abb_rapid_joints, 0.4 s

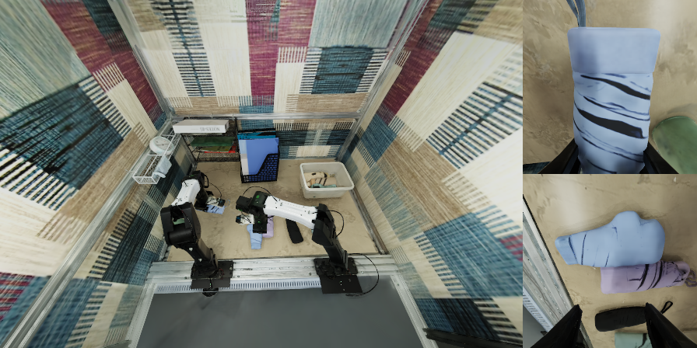R joints 65 121 112 -83 1 -20, 171 61 119, -1 -3 -100, 100 -7 -1, 66. L joints 11 97 75 -66 0 112, 301 365 93, -1 0 -100, -98 18 1, 48. Camera -112 59 889, 63 -1 -78, -2 -100 -1
T_ROB_R: MoveAbsJ [65.4,121.5,112.3,-82.5,0.6,-20.3], vmax, fine, tool0;
T_ROB_R: g_MoveTo 65.7;
T_ROB_L: MoveAbsJ [11.0,97.4,74.6,-66.5,0.1,112.1], vmax, fine, tool0;
T_ROB_L: g_MoveTo 47.8;

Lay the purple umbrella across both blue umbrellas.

T_ROB_R: MoveAbsJ [64.7,118.7,111.7,-81.3,0.4,44.3], vmax, fine, tool0;
T_ROB_R: g_MoveTo 66.0;
T_ROB_L: g_MoveTo 33.6;
